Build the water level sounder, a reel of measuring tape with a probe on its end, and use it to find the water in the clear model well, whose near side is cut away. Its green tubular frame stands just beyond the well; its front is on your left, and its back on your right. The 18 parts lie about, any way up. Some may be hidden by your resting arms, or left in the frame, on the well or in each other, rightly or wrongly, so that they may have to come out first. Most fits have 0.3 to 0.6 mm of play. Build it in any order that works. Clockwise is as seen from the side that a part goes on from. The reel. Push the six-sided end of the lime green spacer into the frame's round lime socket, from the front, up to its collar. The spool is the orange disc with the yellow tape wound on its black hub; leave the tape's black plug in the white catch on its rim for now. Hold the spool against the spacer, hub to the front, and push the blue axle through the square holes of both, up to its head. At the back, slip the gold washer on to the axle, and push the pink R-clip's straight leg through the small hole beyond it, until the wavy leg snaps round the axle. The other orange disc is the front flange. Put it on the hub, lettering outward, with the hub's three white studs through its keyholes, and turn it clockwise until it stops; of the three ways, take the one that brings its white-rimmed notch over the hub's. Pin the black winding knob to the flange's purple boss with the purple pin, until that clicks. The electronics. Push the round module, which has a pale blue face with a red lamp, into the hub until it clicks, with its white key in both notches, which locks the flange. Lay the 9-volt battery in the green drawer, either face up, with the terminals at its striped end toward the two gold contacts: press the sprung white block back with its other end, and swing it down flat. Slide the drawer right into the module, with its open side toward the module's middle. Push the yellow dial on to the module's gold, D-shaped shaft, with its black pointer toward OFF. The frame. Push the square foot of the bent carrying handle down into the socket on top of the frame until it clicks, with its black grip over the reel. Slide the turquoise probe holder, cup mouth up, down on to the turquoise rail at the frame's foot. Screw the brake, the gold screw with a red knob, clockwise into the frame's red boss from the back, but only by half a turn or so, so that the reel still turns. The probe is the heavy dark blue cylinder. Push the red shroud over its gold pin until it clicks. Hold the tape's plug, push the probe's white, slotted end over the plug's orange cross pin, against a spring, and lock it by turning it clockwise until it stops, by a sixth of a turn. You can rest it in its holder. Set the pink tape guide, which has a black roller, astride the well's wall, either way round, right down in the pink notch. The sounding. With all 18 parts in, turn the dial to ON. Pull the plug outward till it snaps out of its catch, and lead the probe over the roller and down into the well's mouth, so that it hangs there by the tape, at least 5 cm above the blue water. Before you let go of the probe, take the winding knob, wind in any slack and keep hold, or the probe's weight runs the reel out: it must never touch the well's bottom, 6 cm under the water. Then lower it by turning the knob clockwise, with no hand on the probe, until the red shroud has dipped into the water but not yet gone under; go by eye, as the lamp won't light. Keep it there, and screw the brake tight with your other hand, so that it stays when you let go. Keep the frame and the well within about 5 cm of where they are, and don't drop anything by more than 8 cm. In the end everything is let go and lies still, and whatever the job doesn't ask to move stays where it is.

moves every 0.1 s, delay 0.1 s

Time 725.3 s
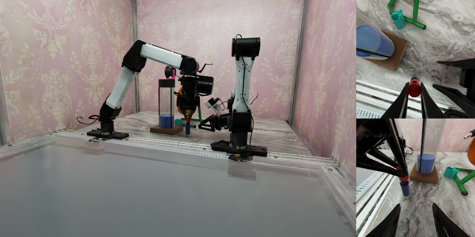C511 R525556491408528527528499596060 L511545489502586551600502493021

hold
L500502498
L499503497499500501490
L499505497
L499507498
L499509498
L499510497
L500508497
L501506497
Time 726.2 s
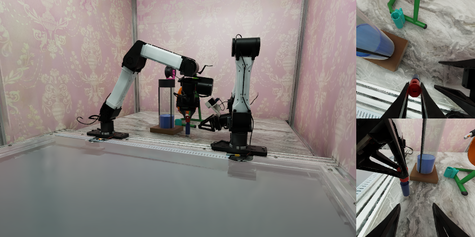C511 R525556491408528527528499596060 L511547489502586551600502493021

L500504497
L500504497
L500504497
L500504498
L500504498
L500504498
L499504498
L499504498
L499504498
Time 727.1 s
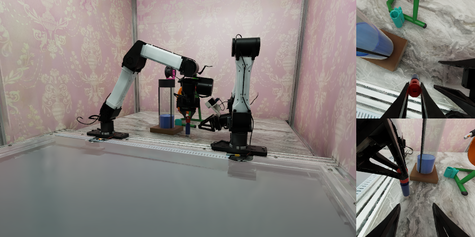C511 R525556491408528527528499596060 L511547489502586551600502492021

L499503499
L499502499
L500502499
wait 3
L500504500
L500506501501500501490
L500507500
L499508500
L499509499500500502490
L499511499
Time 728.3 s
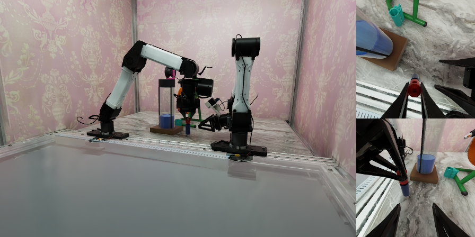C511 R525556491408528527528499596060 L511548488502586550600502492021

L499511499
L498511498499499502490
L497510498498499502490
L497512497498499503490
